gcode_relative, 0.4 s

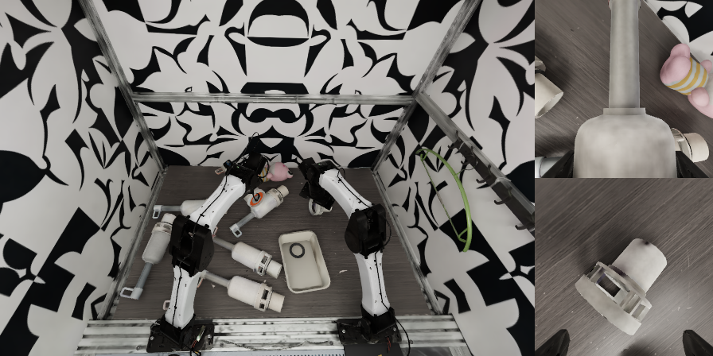R 457 -201 102, 16 -27 -95, -63 -77 12, 87. L 485 112 172, 53 11 -84, 59 -75 28, 70. Camera -91 66 900, 65 -5 -76, -3 -100 4

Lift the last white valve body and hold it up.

T1 G91 G1 X0.3 Y-5.3 Z3.1 A1.8 B1.2 C8.3 S87.4
T2 G91 G1 X-35.8 Y-29.4 Z8.6 A1.8 B1.2 C-1.2 S57.4
